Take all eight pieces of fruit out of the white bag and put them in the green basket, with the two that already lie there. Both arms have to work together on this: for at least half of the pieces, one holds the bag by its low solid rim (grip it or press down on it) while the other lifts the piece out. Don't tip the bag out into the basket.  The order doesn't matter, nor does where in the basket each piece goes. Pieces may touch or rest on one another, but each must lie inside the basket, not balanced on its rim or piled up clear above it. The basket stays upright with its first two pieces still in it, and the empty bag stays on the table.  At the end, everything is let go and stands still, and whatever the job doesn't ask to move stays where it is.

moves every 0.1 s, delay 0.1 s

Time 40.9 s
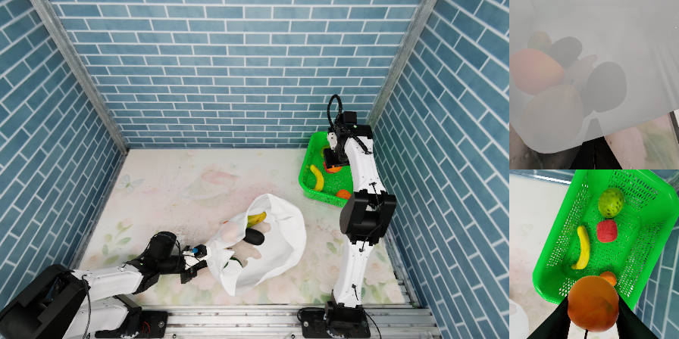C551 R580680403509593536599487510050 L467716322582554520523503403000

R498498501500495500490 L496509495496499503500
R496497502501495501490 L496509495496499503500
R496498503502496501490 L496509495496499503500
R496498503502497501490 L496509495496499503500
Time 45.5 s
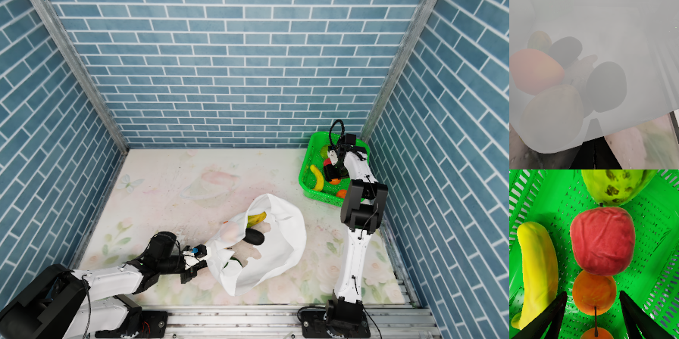C551 R591716415506594532598488516069 L467716322582554521523503403000

L496509495496499503500
R500496501 L496509495496499503500
R500496501 L496509495496499503500
R500496501 L496509495496499503500
R500497501 L496509495496499503500
R500497501 L496509495496499503500
R500497501 L496509495496499503500
R500497501 L496509495496499503500
R500497501 L496509495496499503500
R500497500 L496509495496499503500
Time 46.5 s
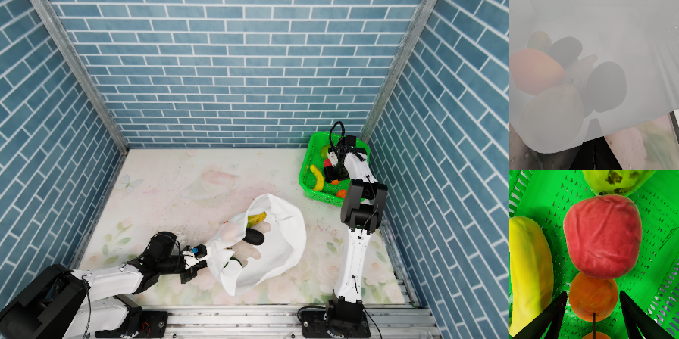C551 R592717415506595532598489516069 L467716322582554521523503403000

L496509495496499503500
L496509495496499503500
L496509495496499503500
R498482496 L496509495496499503500
R496465493 L496509495496499503500
R490446488500497500500 L496509495496499503500
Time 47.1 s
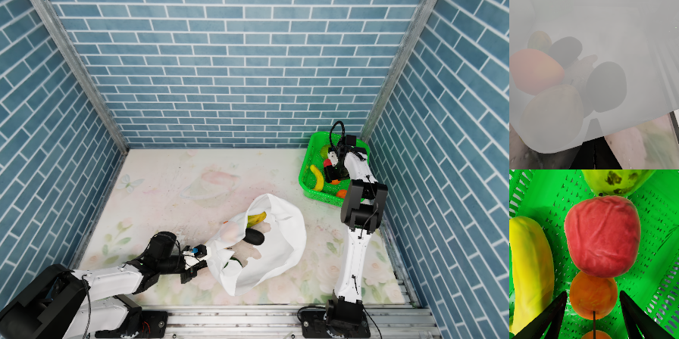C551 R591716414506595531598489516069 L467716322582554521523503403000

R484431483501495500500 L496509495496499503500
R473421472501489500500 L496509495496499503500
R460418465501483500500 L496509495496499503500
R445434455500479500500 L496509495496499503500
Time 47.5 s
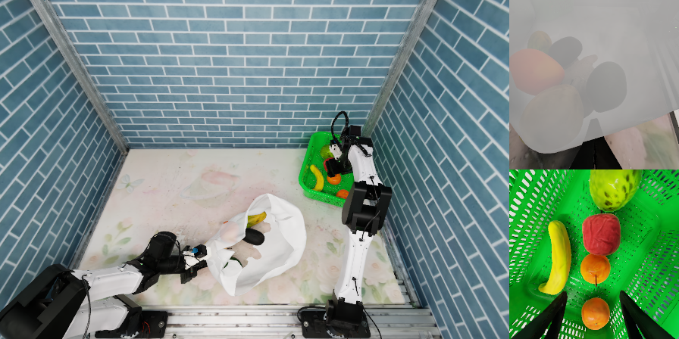C551 R588700410504595531597489521069 L467716322582554521523503403000

R436454447499478500500 L496509495496499503500
R432480440497479500500 L496509495496499503500
R432495442498480500500 L496509495496499503500
R434500447500481500505 L496509495496499503500
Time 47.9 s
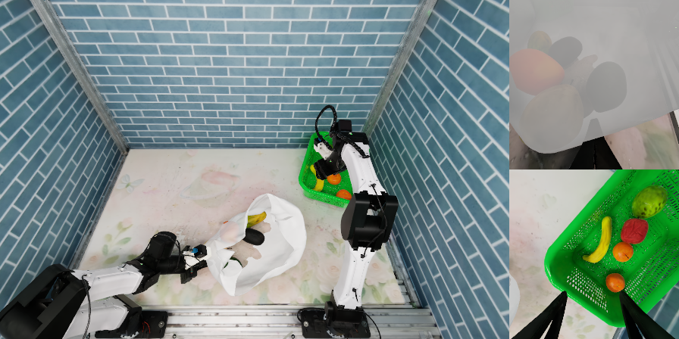C551 R568685394497596530590489542069 L467716322582554521523503403000

R436499453503481500505 L496509495496499503500
R437497455504482501500 L496509495496499503500
R437498455504482501500 L496509495496499503500
R437503454504483501500 L496509495496499503500
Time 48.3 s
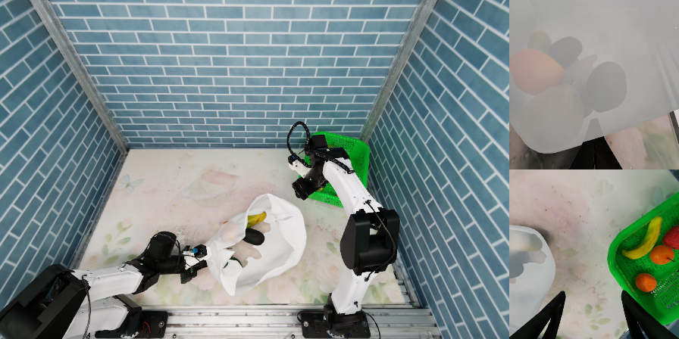C551 R547686376491596526578490561074 L467716322582554521523503403000

R438509453503483501500 L496509495496499503500
R440516453502485501500 L496509495496499503500
R443521455502486501500 L496509495496499503500
R445525458503487501500 L496509495496499503500
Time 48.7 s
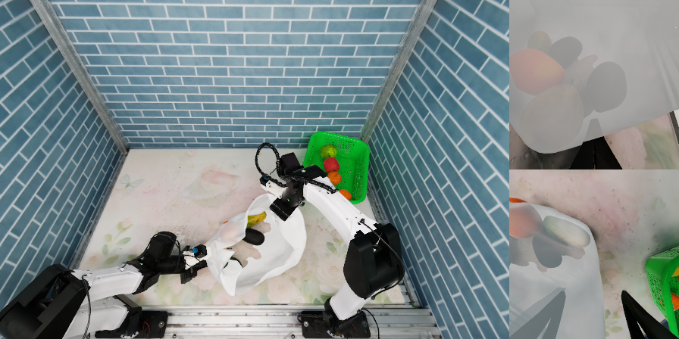C551 R525690359485596523561491578074 L467716322582554521523503403000

R447528460503488501500 L496509495496499503500
R455524468503491501505 L496509495496499503500
R462519476504494502505 L496509495496499503500
R478511490504499502500 L496509495496499503500
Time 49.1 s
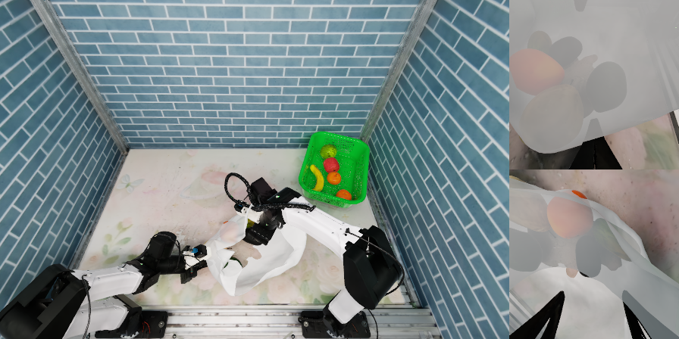C551 R507699344481596518545492589077 L467716322582554521523503403000

R491508498503502501500 L496509495496499503500
R499505502502503500500 L496509495496499503500
R501506502501503500500 L496509495496499503500
R502506501501503499500 L496509495496499503500
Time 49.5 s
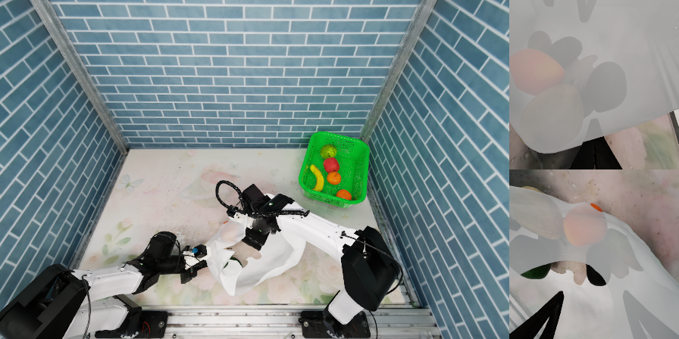C551 R503700342479596520543491590079 L467716322582554521523503403000

R502506501501503499500 L496509495496499503500
R502505500 L496509495496499503500
R501503501 L496509495496499503500
L496509495496499503500
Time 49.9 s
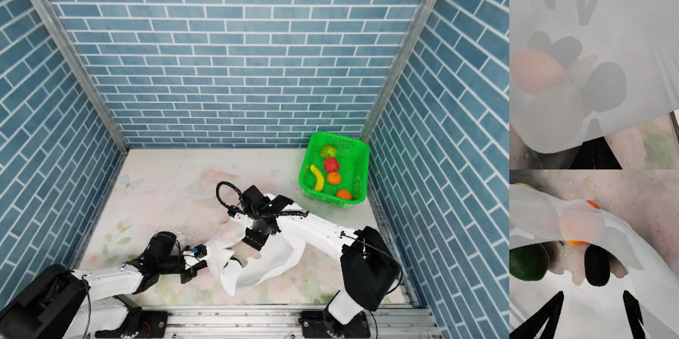C551 R503701342480596521545490589079 L467716322582554521523503403000

L496509495496499503500
L496509495496499503500
L496509495496499503500
L496509495496499503500
R497514502 L496509495496499503500
R494527505 L496509495496499503500
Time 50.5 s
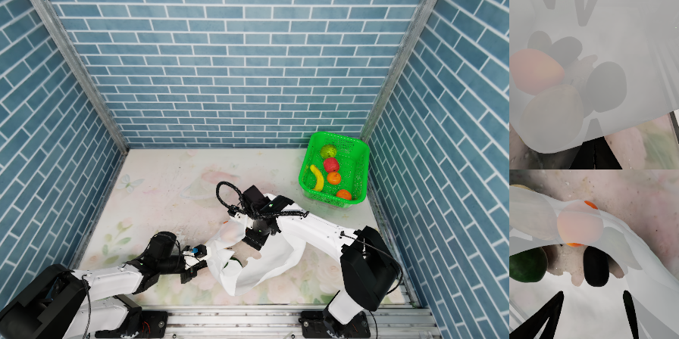C551 R503701343480595522546489588079 L467716322582554521523503403000

R492537507 L496509495496499503500
R490537510 L496509495496499503500
R489530512 L496509495496499503500
R488524513503500503500 L496509495496499503500
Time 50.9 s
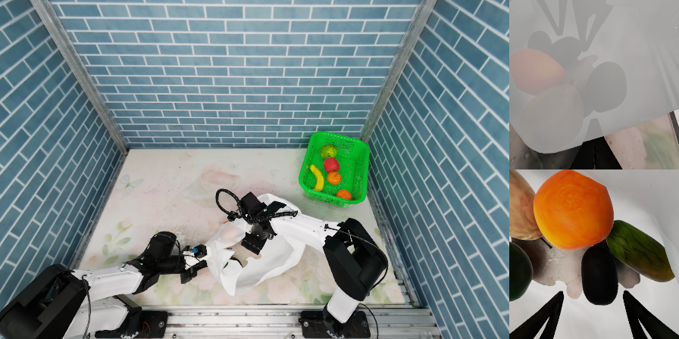C551 R503713343483597519546491588079 L467716322582554521523503403000

R489518511502499503500 L496509495496499503500
R491515509502499503500 L496509495496499503500
R494508506 L496509495496499503500
R496504504 L496509495496499503500
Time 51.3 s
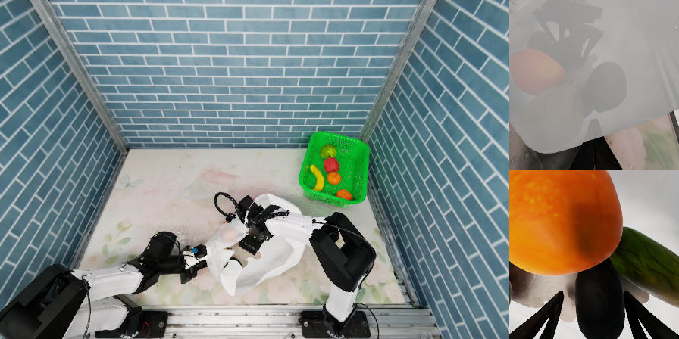C551 R500720346481596521546490588079 L467716322582554521523503403000

R498500503 L496509495496499503500
R498500503 L496509495496499503500
L496509495496499503500
L496509495496499503500
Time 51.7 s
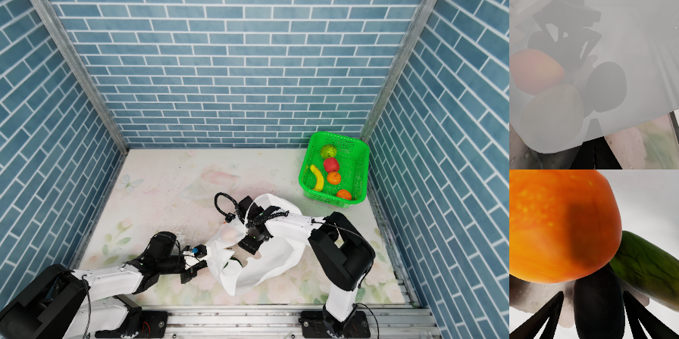C551 R500720347480596522546490588079 L467716322582554521523503403000

L496509495496499503500
L496509495496499503500
R499499500500499500460 L496509495496499503500
R499499500500499500460 L496509495496499503500
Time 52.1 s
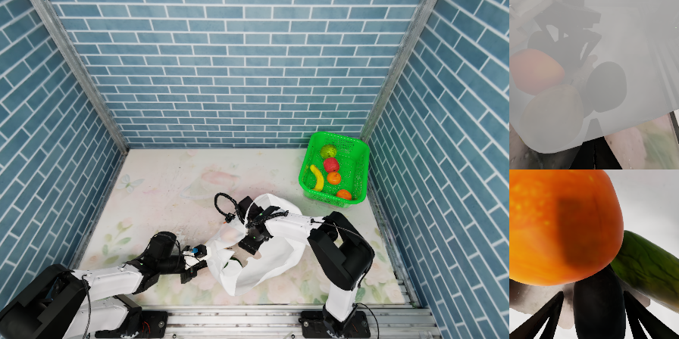C551 R500720347480596522546490588069 L467716322582554521523503403000

R499499500500500500460 L496509495496499503500
R499499500500500500460 L496509495496499503500
R499499500500500500460 L496509495496499503500
R500499501500500500460 L496509495496499503500
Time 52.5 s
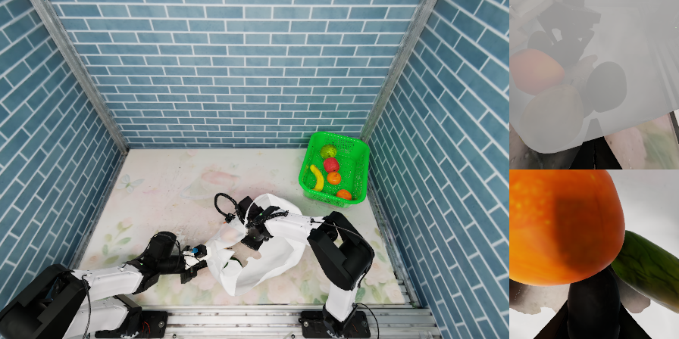C551 R500721346480596522546490588042 L467716322582554521523503403000

L496509495496499503500
L496509495496499503500
L496509495496499503500
L496509495496499503500
L496509495496499503500
L496509495496499503500
L496509495496499503500
L496509495496499503500
L496509495496499503500
R500484500 L496509495496499503500
R501468500 L496509495496499503500
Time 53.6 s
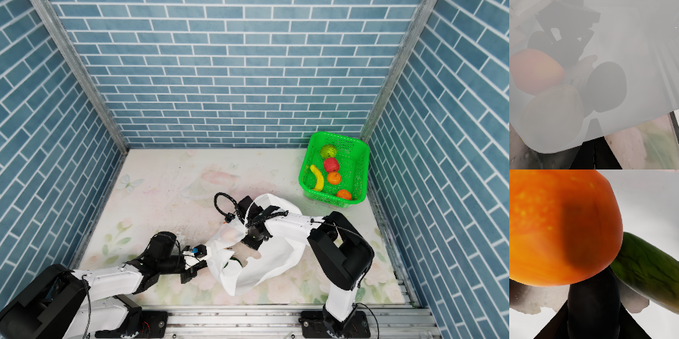C551 R499720347480596521546490588042 L467716322582554521523503403000

R506449507502503500490 L496509495496499503500
R513436511504505499490 L496509495496499503500
R528431522506509498490 L496509495496499503500
R540434530507512496490 L496509495496499503500
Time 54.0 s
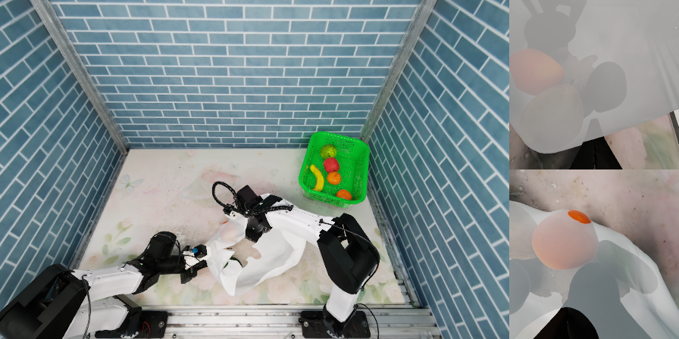C551 R499706350480595523547489587042 L467716322582554521523503403000

R555450539506513493490 L496509495496499503500
R562463543505512492490 L496509495496499503500
R564475547505511492490 L496509495496499503500
R562483550505510493490 L496509495496499503500
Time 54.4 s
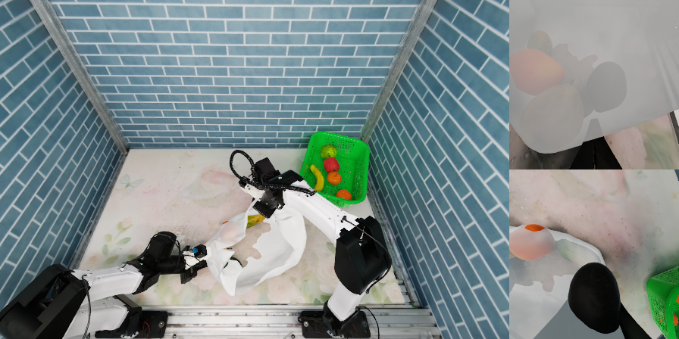C551 R514689365486593533560481578042 L467716322582554521523503403000

R559489552505509493490 L496509495496499503500
R558491553505508493490 L496509495496499503500
R557488554506508493490 L496509495496499503500
R556485555507508493490 L496509495496499503500
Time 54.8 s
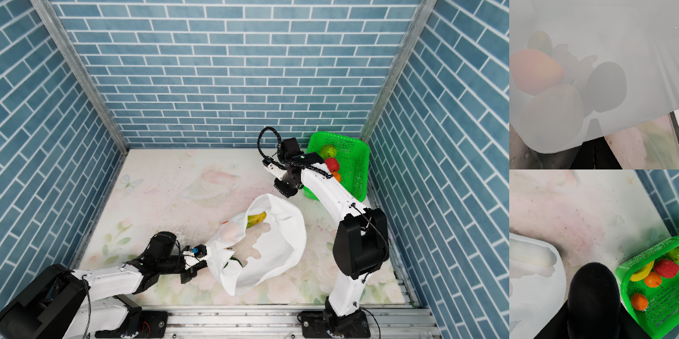C551 R533685383495592538568475569042 L467716322582554521523503403000

R555485555507508494490 L496509495496499503500
R554486553507508494490 L496509495496499503500
R547489544505507494490 L496509495496499503500
R539490535504507495490 L496509495496499503500
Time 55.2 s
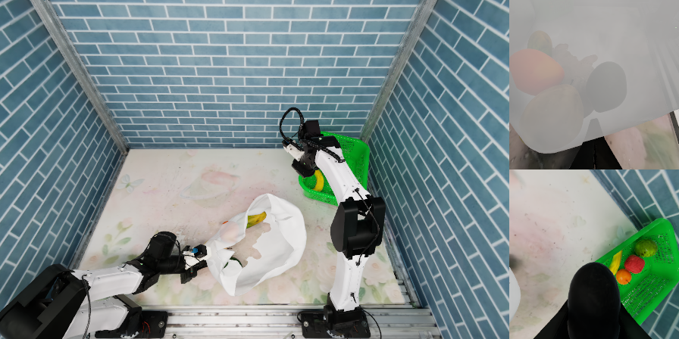C551 R551681402503589546573467560042 L467716322582554521523503403000

R523493519502504496490 L496509495496499503500
R512496507501502497490 L496509495496499503500
R504499500 L496509495496499503500
R503498500 L496509495496499503500
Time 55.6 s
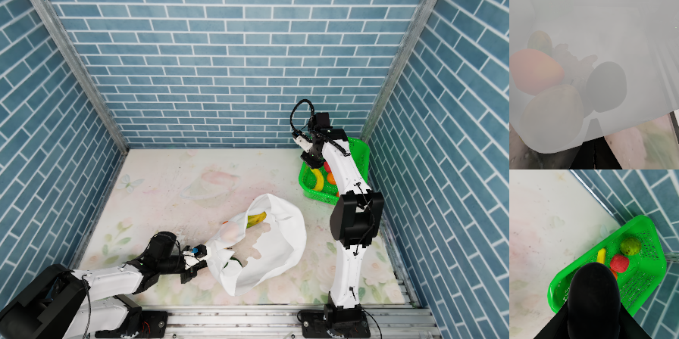C551 R559679408507588547575464556042 L467716322582554521523503403000

R503498501 L496509495496499503500
R503498501 L496509495496499503500
R502498501 L496509495496499503500
R501498501 L496509495496499503500
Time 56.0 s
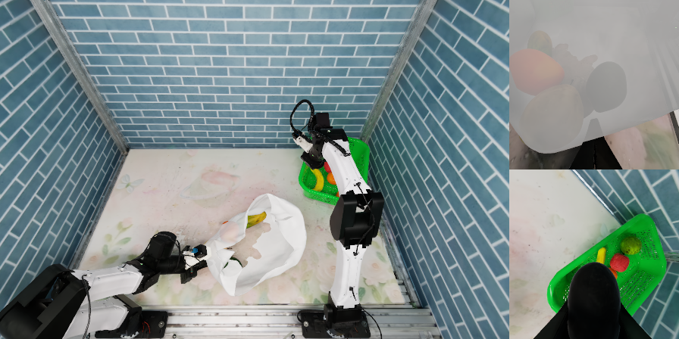C551 R559680408508588547575464556042 L467716322582554521523503403000

R501498501 L496509495496499503500
R500498501 L496509495496499503500
R499498501 L496509495496499503500
R499498501 L496509495496499503500
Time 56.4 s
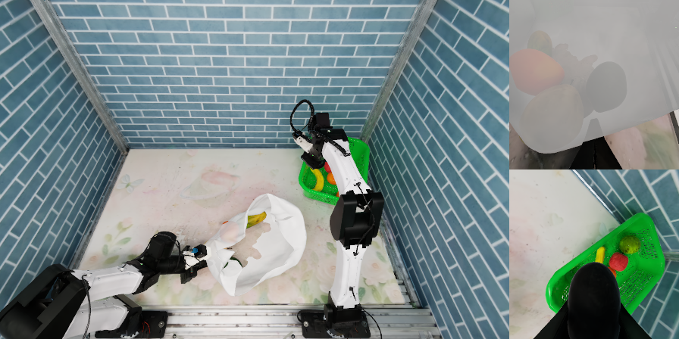C551 R560679408509588547575463555042 L467716322582554521523503403000

R499498501 L496509495496499503500
L496509495496499503500
L496509495496499503500
L496509495496499503500
L496509495496499503500
L496509495496499503500
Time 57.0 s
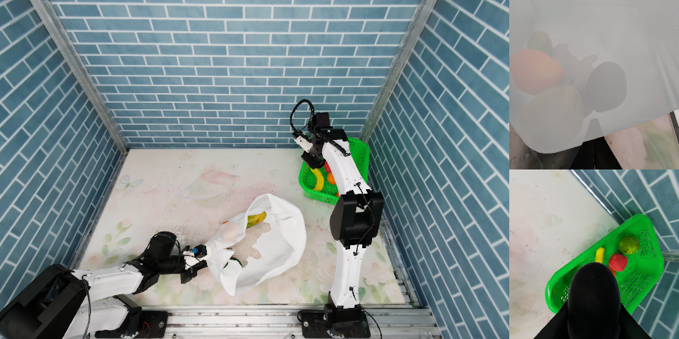C551 R560679408509588547575463555042 L467716322582554521523503403000

R509512508 L496509495496499503500
R519524517 L496509495496499503500
R531539528 L496509495496499503500
R540553536 L496509495496499503500
R540561539498501501490 L496509495496499503500
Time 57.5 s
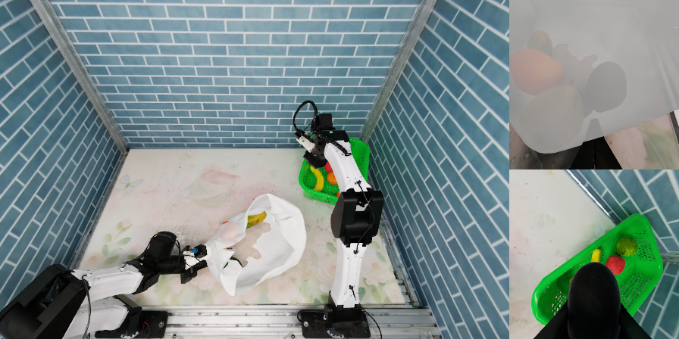C551 R565684413510587548575461554042 L467716322582554521523503403000

R534556539 L496509495496499503500
R516543529503498502490 L496509495496499503500
R504534519504498502490 L496509495496499503500
R497526511504497502490 L496509495496499503500
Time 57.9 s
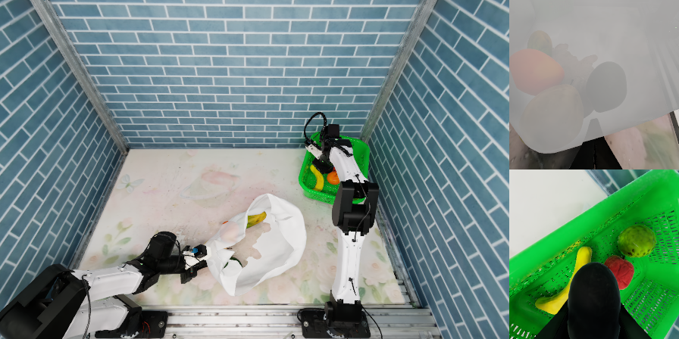C551 R576703421511589545576463553042 L467716322582554521523503403000

R496525507502498502490 L496509495496499503500
R496518506 L496509495496499503500
R497514505 L496509495496499503500
R497513504500499501527 L496509495496499503500
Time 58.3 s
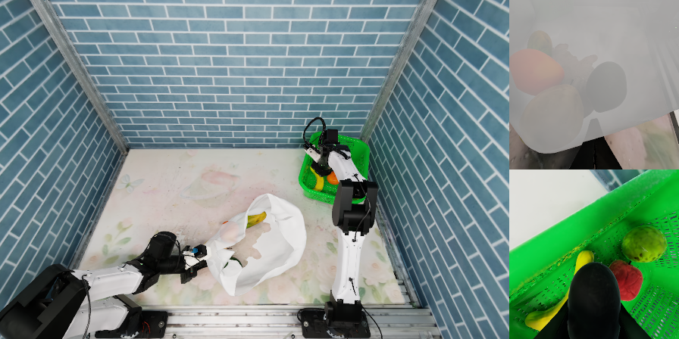C551 R576708423511587548576462553042 L467716322582554521523503403000

R497515501499499501527 L496509495496499503500
R497515500498499501524 L496509495496499503500
R497515499497499501500 L496509495496499503500
R498513499498499501500 L496509495496499503500
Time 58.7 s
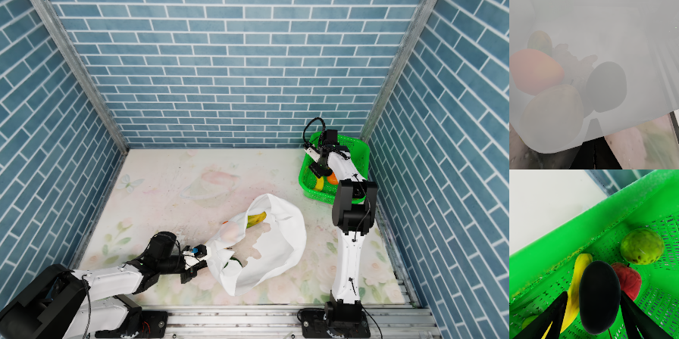C551 R576708424511586549576461552068 L467716322582554521523503403000

R498513499498499501500 L496509495496499503500
R498512499498499501500 L496509495496499503500
R498511498497499501500 L496509495496499503500
R498508498 L496509495496499503500
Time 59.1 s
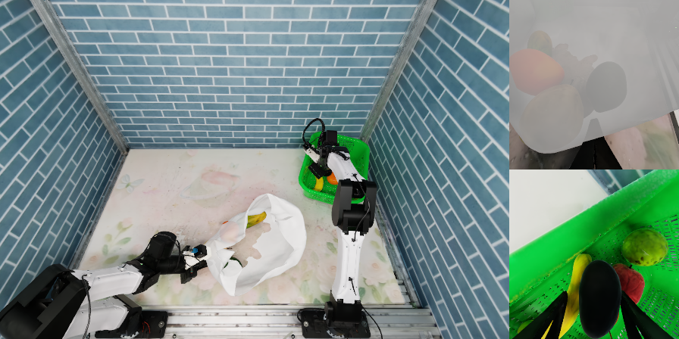C551 R576710424510587549576461553068 L467716322582554521523503403000

R498504498 L496509495496499503500
R499500498 L496509495496499503500
R499499499 L496509495496499503500
L496509495496499503500
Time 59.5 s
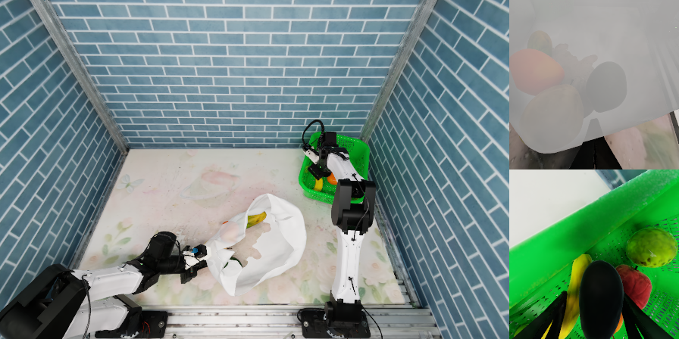C551 R576712424510587548575462554068 L467716322582554521523503403000

L496509495496499503500
L496509495496499503500
L496509495496499503500
L496509495496499503500
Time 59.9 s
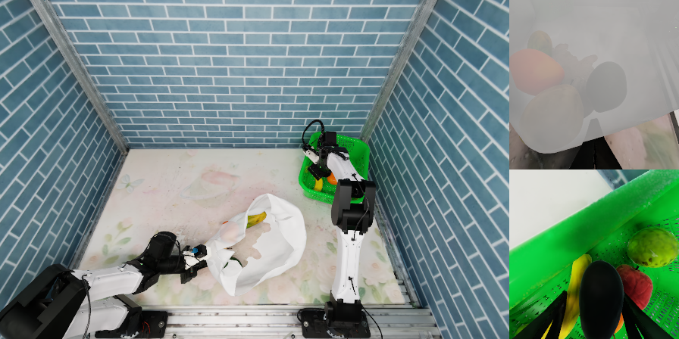C551 R576712423509588547575463554068 L467716322582554521523503403000

L496509495496499503500
L496509495496499503500
L496509495496499503500
R496482494 L496509495496499503500
R493465487 L496509495496499503500
R485441480499503503500 L496509495496499503500
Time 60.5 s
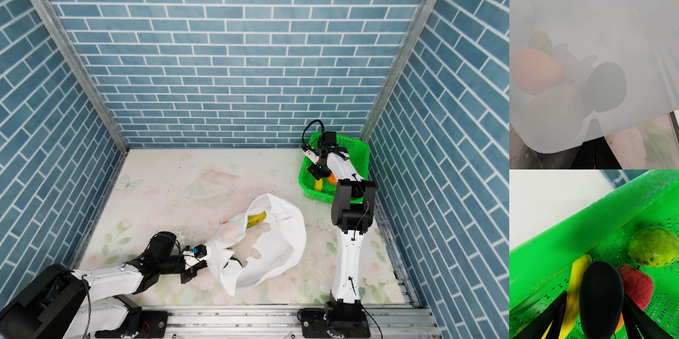C551 R575712423509588546575464555068 L467716322582554521523503403000

R480417476497506506500 L496509495496499503500
R473398474500510510505 L496509495496499503500
R470394467502513512505 L496509495496499503500
R460419448495515515506 L496509495496499503500
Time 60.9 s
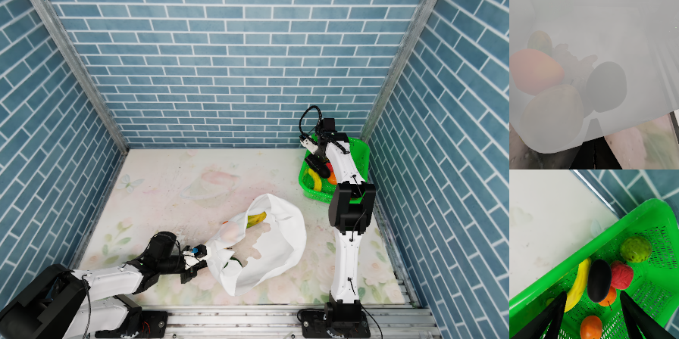C551 R568692420506589545578468553072 L467716322582554521523503403000

R451440437490516516500 L496509495496499503500
R442466430484517516500 L496509495496499503500
R437482427481517515500 L496509495496499503500
R437489428483518514505 L496509495496499503500
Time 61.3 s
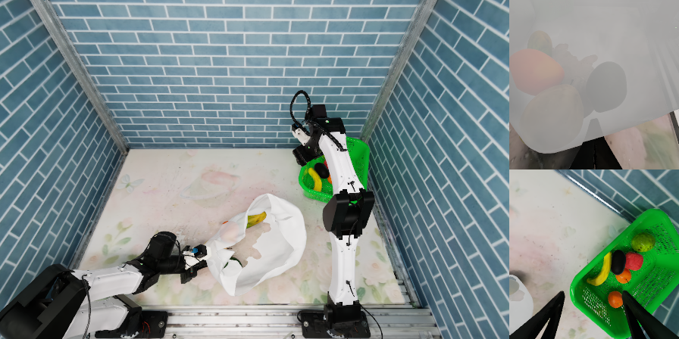C551 R550676406498593537587483547076 L467716322582554521523503403000

R439492429486518514505 L496509495496499503500
R441493431489519514505 L496509495496499503500
R441491436493520514500 L496509495496499503500
R440497443495520514500 L496509495496499503500
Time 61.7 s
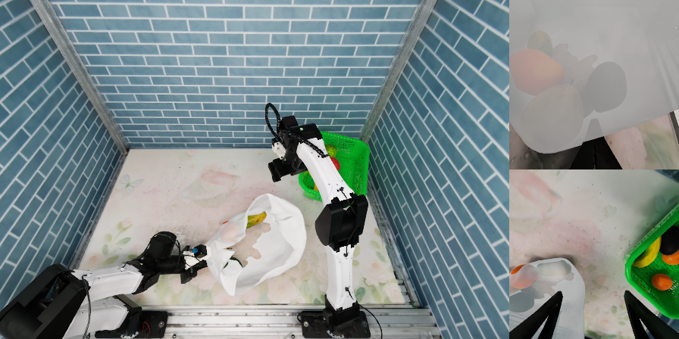C551 R527677383491598519592501539082 L467716322582554521523503403000

R439505448495521515500 L496509495496499503500
R441518453495521516506 L496509495496499503500
R443526457495521516506 L496509495496499503500
R445532462496521517505 L496509495496499503500
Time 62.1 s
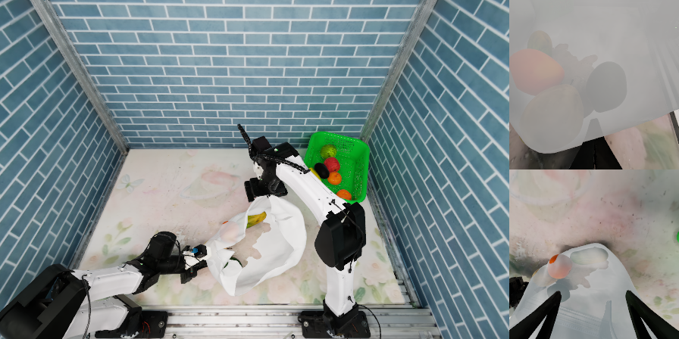C551 R507684363484598510596513526087 L467716322582554521523503403000

R444532466497520517500 L496509495496499503500
R451526475499519517500 L496509495496499503500
R456518482500517516500 L496509495496499503500
R472503496502514513500 L496509495496499503500
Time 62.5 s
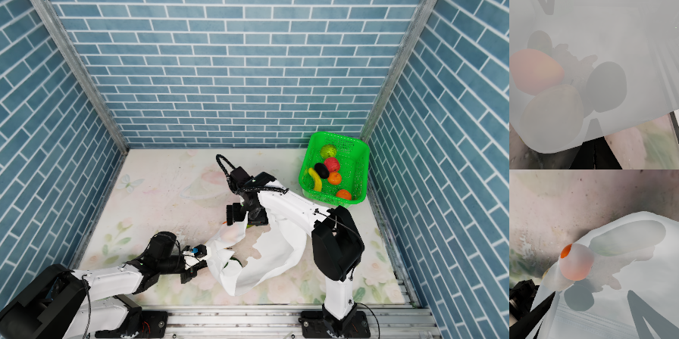C551 R492700348477597504597523511090 L467716322582554521523503403000

R484491505504510510500 L496509495496499503500
R493487508505507508500 L496509495496499503500
R497488506504505506500 L496509495496499503500
R500489505503504504500 L496509495496499503500
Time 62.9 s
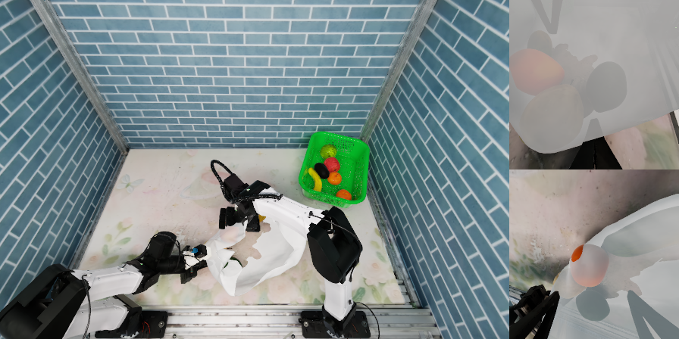C551 R486702347471596506596529504090 L467716322582554521523503403000

R502489504503503504500 L496509495496499503500
R502490502503502503500 L496509495496499503500
R501493501502502502500 L496509495496499503500
R501498502 L496509495496499503500
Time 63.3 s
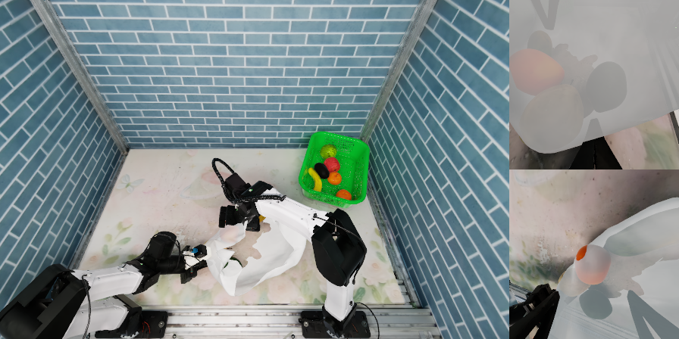C551 R486699347468594509595532503090 L467716322582554521523503403000

R501502502 L496509495496499503500
R501503501 L496509495496499503500
R501503501 L496509495496499503500
R501503500 L496509495496499503500
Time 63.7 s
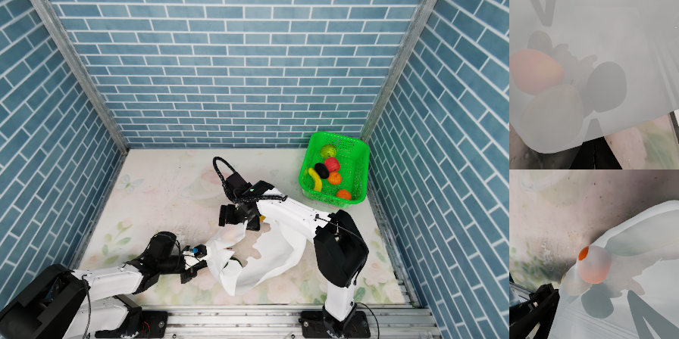C551 R486698348467594510594533502090 L467716322582554521523503403000

R501503500 L496509495496499503500
R501503500 L496509495496499503500
R501503500 L496509495496499503500
R500502500 L496509495496499503500
R500502500 L496509495496499503500
R500502499 L496509495496499503500
L496509495496499503500
R500502500 L496509495496499503500
L496509495496499503500
L496509495496499503500
L496509495496499503500
L496509495496499503500
L496509495496499503500
L496509495496499503500
L496509495496499503500
R495513502 L496509495496499503500
R490526505 L496509495496499503500
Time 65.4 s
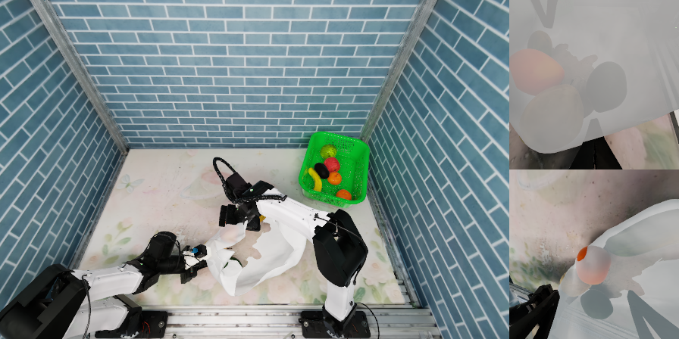C551 R486699348468594510595532502090 L467716322582554521523503403000

R487536506 L496509495496499503500
R486538506 L496509495496499503500
R485531507 L496509495496499503500
R483525507503500503500 L496509495496499503500
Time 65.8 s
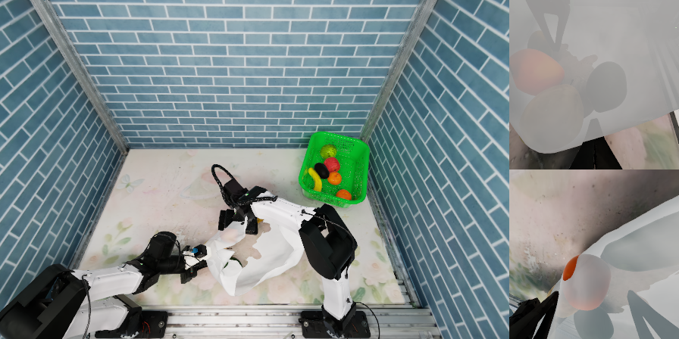C551 R484711349470595507595530501090 L467716322582554521523503403000

R484519505503499503500 L496509495496499503500
R487516503502500502500 L496509495496499503500
R491509502 L496509495496499503500
R493504501 L496509495496499503500
